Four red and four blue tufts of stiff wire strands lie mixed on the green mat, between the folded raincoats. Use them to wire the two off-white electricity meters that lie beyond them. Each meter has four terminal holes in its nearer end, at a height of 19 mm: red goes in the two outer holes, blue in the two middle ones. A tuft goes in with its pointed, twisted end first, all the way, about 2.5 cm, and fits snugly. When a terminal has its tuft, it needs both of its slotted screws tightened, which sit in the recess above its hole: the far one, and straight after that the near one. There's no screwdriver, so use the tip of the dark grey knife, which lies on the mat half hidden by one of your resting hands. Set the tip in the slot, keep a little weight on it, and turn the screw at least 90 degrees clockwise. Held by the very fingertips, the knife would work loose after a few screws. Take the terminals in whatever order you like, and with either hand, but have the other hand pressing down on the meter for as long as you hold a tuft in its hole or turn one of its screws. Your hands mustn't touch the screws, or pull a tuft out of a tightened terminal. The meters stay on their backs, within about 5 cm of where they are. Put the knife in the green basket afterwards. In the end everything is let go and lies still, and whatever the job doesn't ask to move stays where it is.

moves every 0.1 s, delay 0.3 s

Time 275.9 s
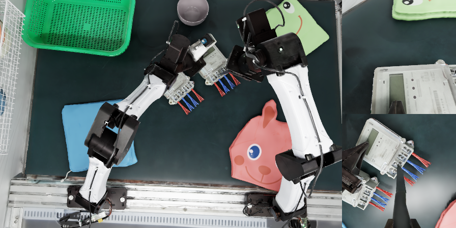C582 R552685310490598516584517448018 L534719336569557544553501415000

R497506495492564511490 L497510495497500502500
R497506495493550509490 L497510495497500502500
R497506496495532505490 L497510495497500502500
R498506496496518503490 L497510495497500502500
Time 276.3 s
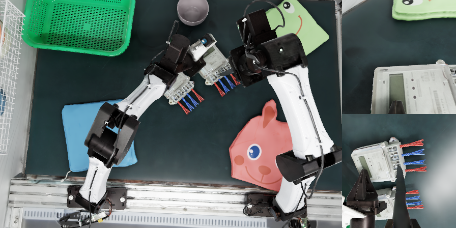C582 R551685309489598516518518403018 L534719336569557544553501415000

R498505496498509501490 L497510495497501502500
R498505497498504500490 L497510495497501502500
R498505497 L497510495497500502500
R497505497 L497510495497500502500
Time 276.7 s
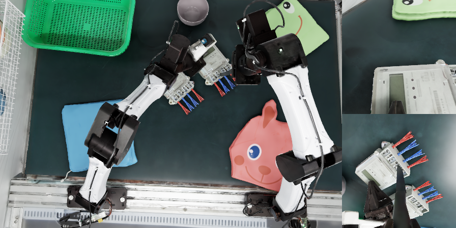C582 R551685309489598517497516401018 L534719336569557544553501415000

R497505498 L497510495497500502500
R498505498 L497510495497500502500
R498505498 L497510495497500502500
R498505498 L497510495497500502500
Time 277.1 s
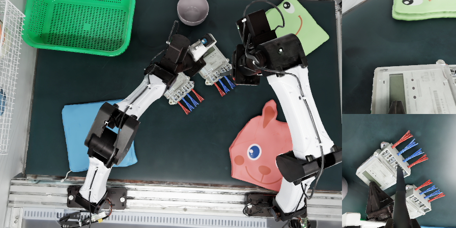C582 R551685309489598517495516401018 L534719336569557544553501415000

R498505498 L497510495497500502500
R498505498 L497510495497501502500
R498505498 L497510495497501502500
R499505498 L497510495497500502500
